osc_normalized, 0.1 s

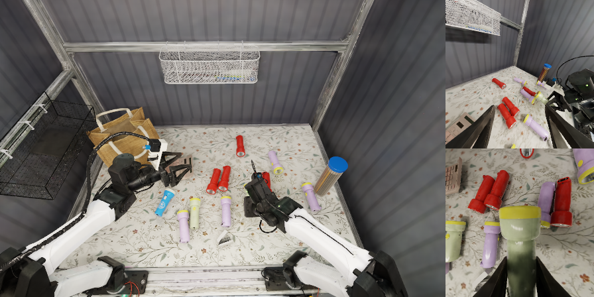R 232 -177 105, 52 16 -84, 9 -99 -13, 36. L 310 67 282, 53 -84 -10, -81 -53 23, 74. Camera -124 -66 872, 64 0 -77, -2 -100 -1

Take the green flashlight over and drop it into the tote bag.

[0.051, 0.079, 0.042, 0.060, -0.106, 0.110, 1.00, 0.000, 0.000, 0.000, 0.000, 0.000, 0.000, -0.66]
